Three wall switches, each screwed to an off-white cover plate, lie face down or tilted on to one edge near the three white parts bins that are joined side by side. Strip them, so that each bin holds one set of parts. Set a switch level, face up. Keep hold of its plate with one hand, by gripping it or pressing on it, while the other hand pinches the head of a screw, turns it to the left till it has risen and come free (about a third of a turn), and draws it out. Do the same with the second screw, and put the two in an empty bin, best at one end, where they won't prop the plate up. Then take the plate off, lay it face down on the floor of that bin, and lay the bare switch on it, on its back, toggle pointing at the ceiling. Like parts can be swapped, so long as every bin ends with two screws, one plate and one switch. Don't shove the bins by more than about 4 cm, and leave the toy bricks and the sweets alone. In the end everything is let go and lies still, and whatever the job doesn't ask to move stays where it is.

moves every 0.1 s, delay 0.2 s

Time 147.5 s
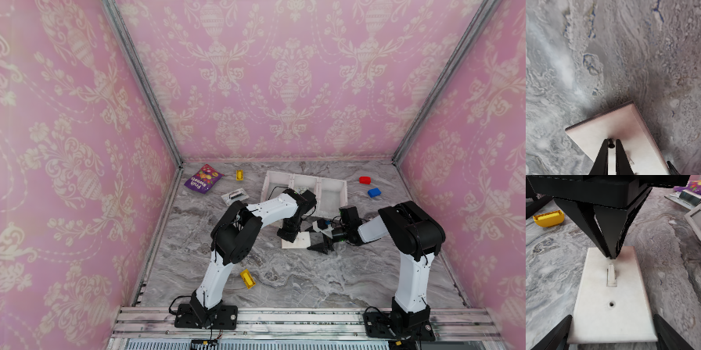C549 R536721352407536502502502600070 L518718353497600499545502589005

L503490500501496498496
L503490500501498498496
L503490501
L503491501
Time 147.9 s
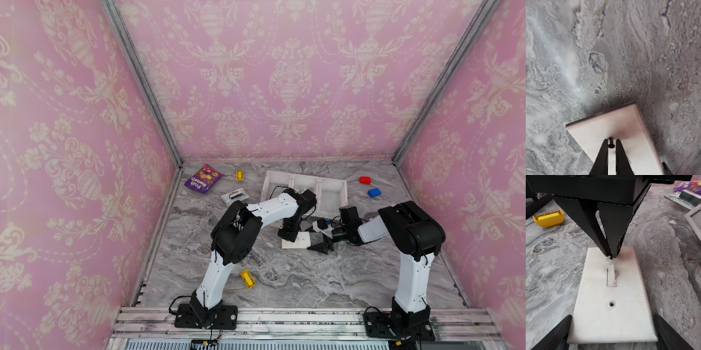C549 R536721352407536502502502600070 L518718353497600499541502591005

L503492501
L503493501
L503494501
L502494501
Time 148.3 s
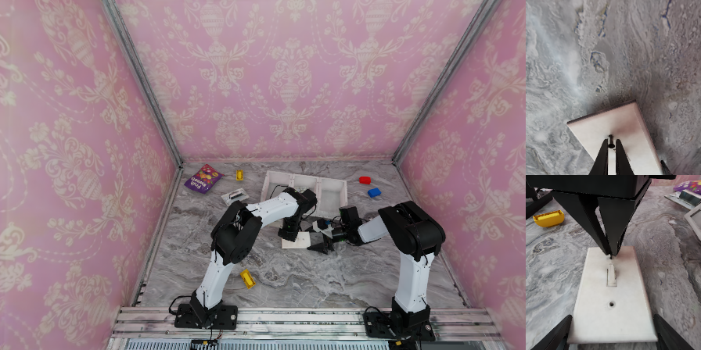C549 R536721352407536502502502600070 L518717353496600499540503592005

L502495501
L502495501
L502497501
L502499501
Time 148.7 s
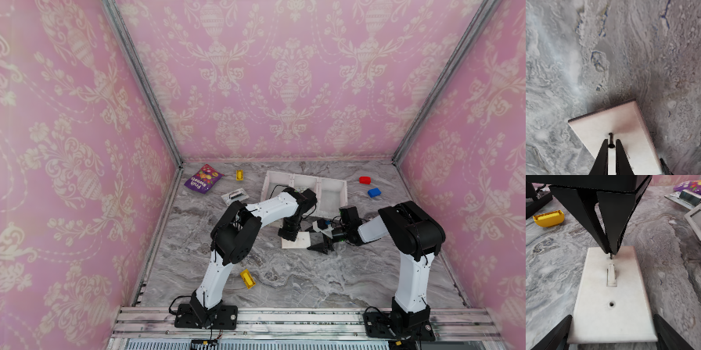C549 R536721352407536502502502600070 L518716353497600499540502592005

L502500501
L502500501
hold
L501498501
L501495501501500498496
L501489501502500497496
L501484500503500496496
R500499501 L501485500503500496496
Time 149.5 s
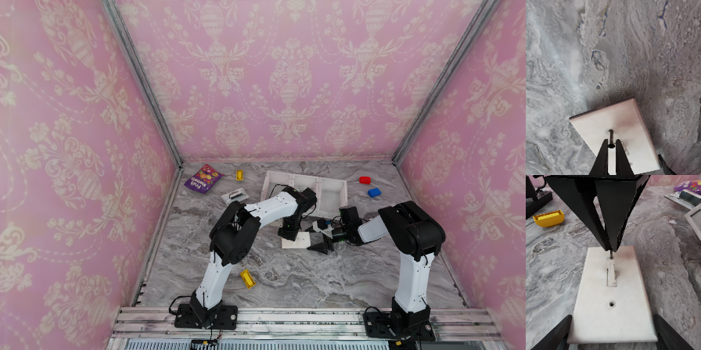C549 R536721352407536502502502600070 L518715353498600500540501592005

R500497501 L495491498
R500497501 L491501495500523505496
R500497502 L490507494501547507496
R500497502 L490508494502567508496
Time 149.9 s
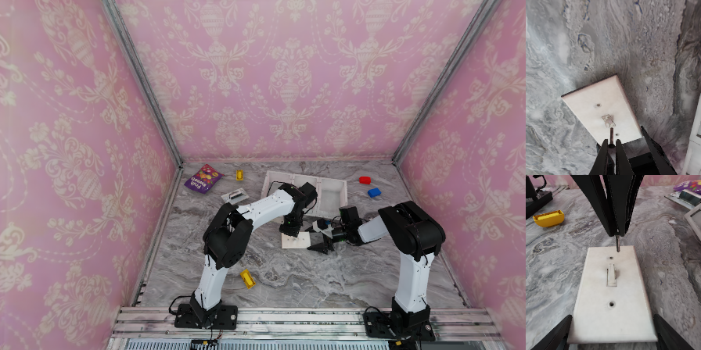C549 R536721352407536502502502600070 L522708355508600505541492591005

R500497502 L489508495502577509496
R500497502 L489508494503582510496
R500497502 L489508494503584510496
R500497502 L488508494503586510496
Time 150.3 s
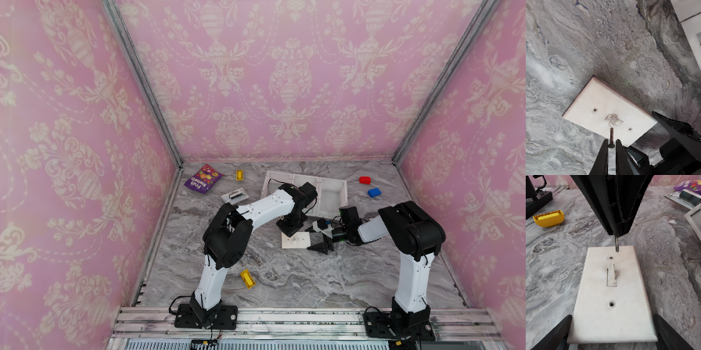C549 R536721352407536501502502600070 L523708355509600505588490546005

R500497502 L488508495503586510496
R500497502 L488508495503587510496
R500497502 L488508495503587510496
R500498502 L487504500503567508496
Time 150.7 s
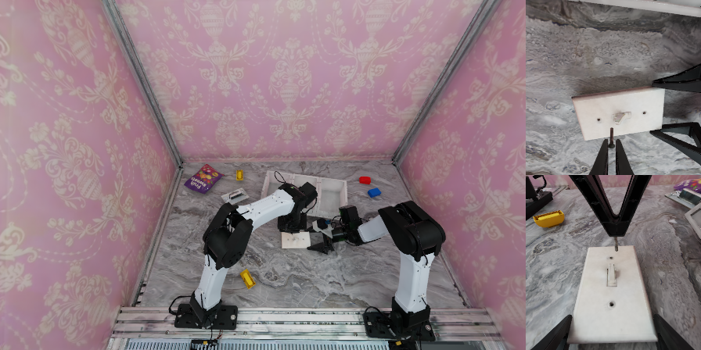C549 R536721352407536501503503600070 L523708355509600504594493467005

R500498502 L486500505502546507496
R500498501 L483493517503534505496
R500498501 L481485529505529502496
L482490523504521503496
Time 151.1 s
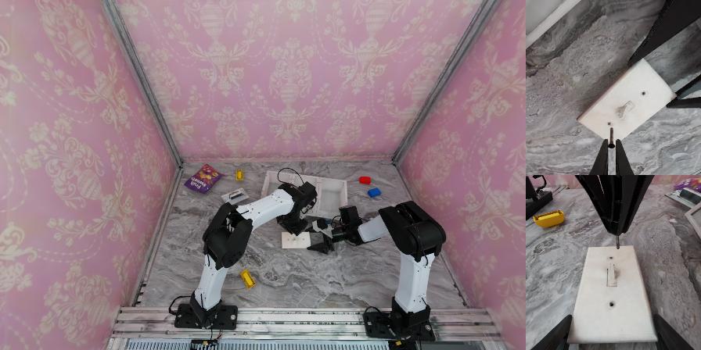C549 R537721352407537501503503600070 L523707356509599505563498423005

L479493521503522502496
L478495520503524502496
L476492526504528500496
L473490532505529499496
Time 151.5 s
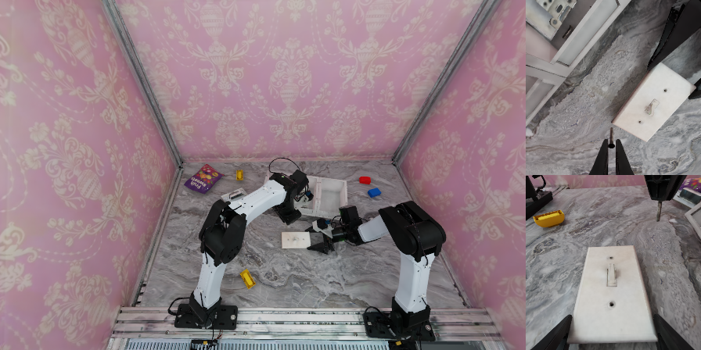C549 R537721352407537501503503600070 L518703366513599508547501412005

L474490532506530498496
L476491529506531498496
L481496529505532498496
L485500529504531498496
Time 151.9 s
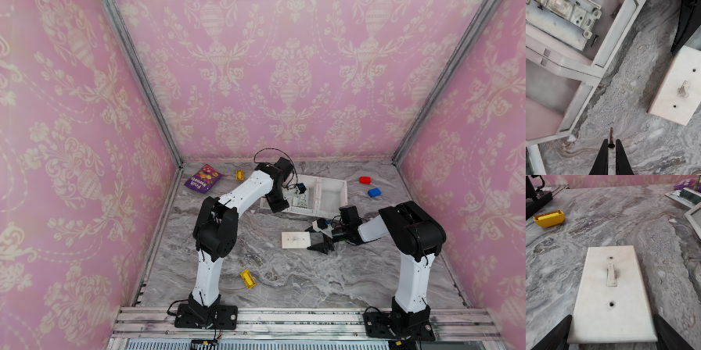C549 R537721352407537501503503600070 L510697378520597513525507404005

L491508519501524500496
L496521513497520502496
L499528508495517502496
L501527510495515502496
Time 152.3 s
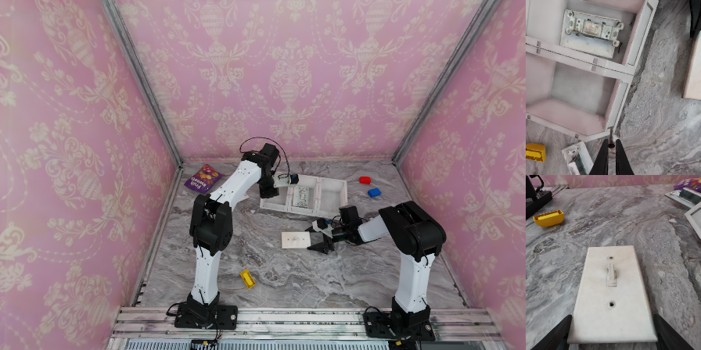C549 R537721352407537501503503600070 L506692388527595517504517402005

L499525509496512502496
L498522508496510502496
L497521502495508502496
L498522501494507502496
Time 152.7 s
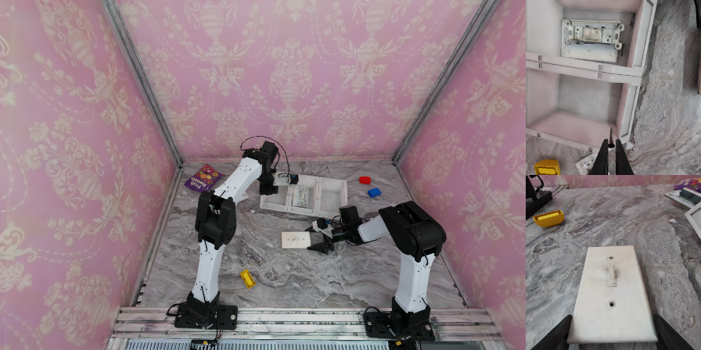C549 R537721352407537501503503600070 L508694393530594516493519402005

L498523500494506502496
L498524502494505502496
L497525502494505502496
L497524502494505502496
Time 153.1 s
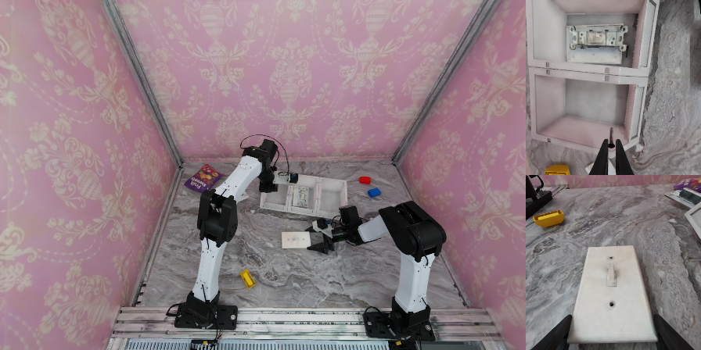C549 R537721352407537501503503600070 L508694395532593516488521403005

L497523499493504502496
L496523496493503503496
L496522494493502503496
L496523494493501503496
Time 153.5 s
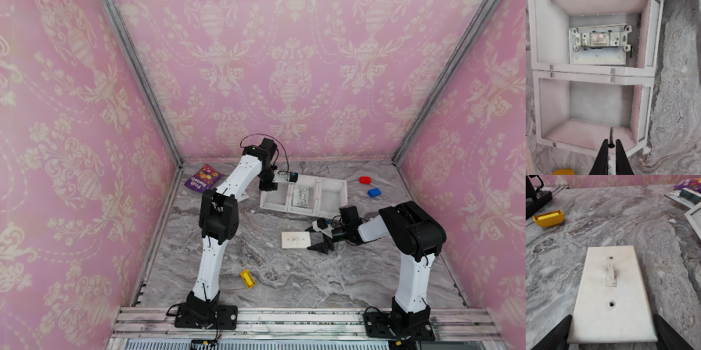C549 R537721352407537501503503600070 L509694398533593516485522404005

L496522494493501503496
L496522494493501503496
L496520494493501503496
L497513496495501502496
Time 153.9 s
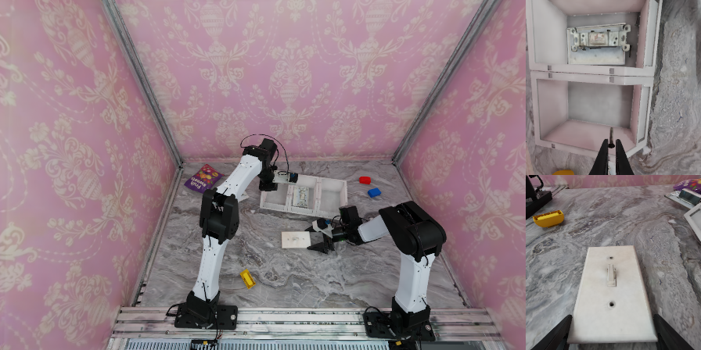C549 R537721352407537502503503600070 L509697397532594513484519403005

L498505498
hold
L501496501
L501498501
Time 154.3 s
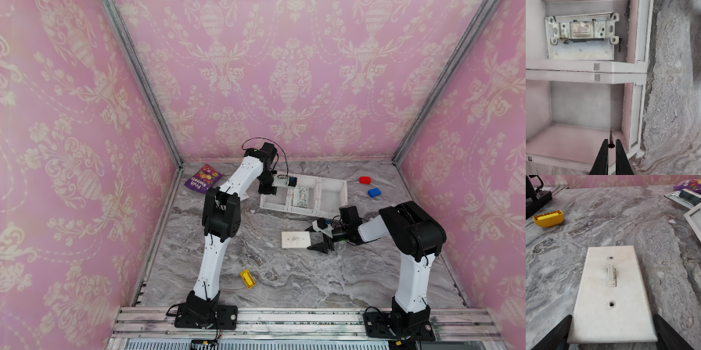C549 R537721352407537502503502600070 L508701396530595508483514402005

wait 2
R500499500 L500504500
R500497500501500501490 L500509500498499501496
R500496500 L500521500496499502496
R500496499 L500533500493499503496
R500497498 L501540500492499503496
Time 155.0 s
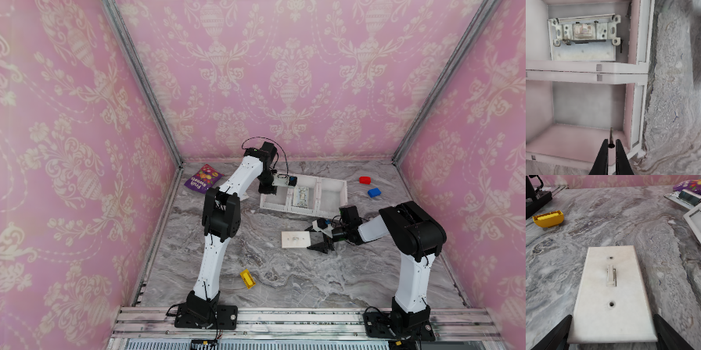C549 R536720352407536502503501600070 L508701396530595508483514402005

R500499498 L502540500492500503496
R500501497 L502533499494500503496
R500502497 L503526500496500502496
R500499497500500500490 L504519499497500501496
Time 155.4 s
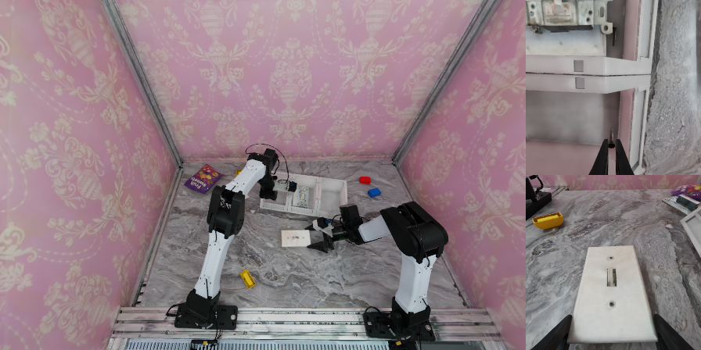C549 R536719353407536502503500600070 L508714396527596500482505402005

R501497497 L504516500498500501496
R501492498502500501490 L505513500
R500488499503500501490 L504510500
R500482498503500501490 L504507500
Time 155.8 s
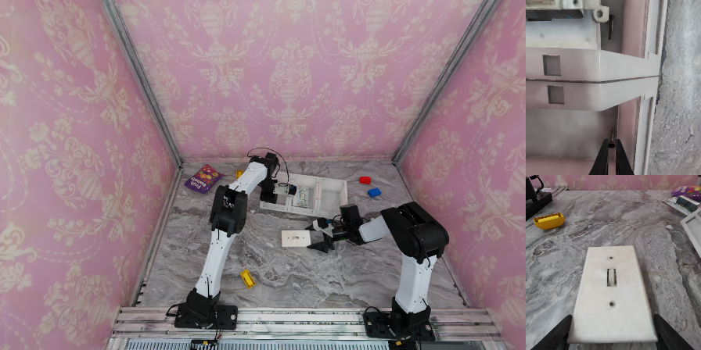C549 R536718353407536503503499600070 L508719396525597497482501402005

R500478498503500501490 L503506499
R500470497503499502490 L502506498
R499467495503499502490 L502506498
R496464492506498504490 L502506498498500501514
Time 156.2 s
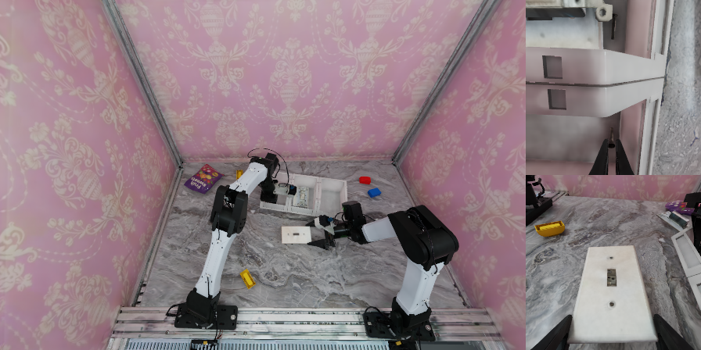C549 R536710353406533505503491600070 L508719396526597498482502402005

R494462490510498506490 L501506497498500501506
R494475490507498505490 L501505497
R493473491510497507490 L501502497
R492468493513498508490 L501500498
